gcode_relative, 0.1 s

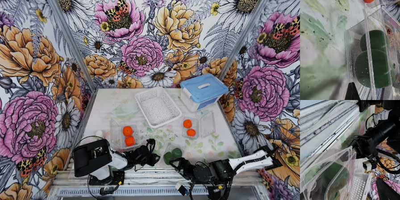R 40 -84 103, 34 80 -50, 20 46 87, 84. L 103 -8 27, 17 -82 -55, -38 -56 73, 0. Camera -133 58 886, 64 -1 -77, -1 -100 1

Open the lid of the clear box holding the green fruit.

T1 G91 G1 X-0.3 Y0.0 Z0.2 A0.0 B0.0 C0.0 S85.0
T2 G91 G1 X-0.1 Y0.5 Z-0.1
